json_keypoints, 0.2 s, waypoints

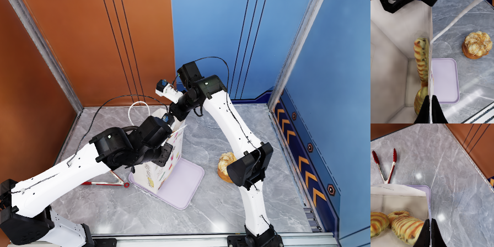R 403 -8 309, 32 56 -77, 89 -46 3, 4. L 244 14 300, 59 -28 -76, -51 -85 -8, 2. Camera -141 -59 863, 66 0 -75, -2 -100 -1
{"right": {"points": [364.5, -74.7, 400.9, 391.9, -2.1, 308.6, 413.1, -13.3, 309.2]}, "left": {"points": [173.7, 47.6, 390.6, 238.5, 4.4, 298.6, 249.7, 23.0, 300.4]}}

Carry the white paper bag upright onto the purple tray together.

{"right": {"points": [364.2, -77.3, 391.8, 388.5, -9.3, 295.5, 406.1, -18.8, 295.3]}, "left": {"points": [169.3, 39.8, 384.8, 232.5, -4.7, 292.5, 242.3, 12.7, 293.0]}}
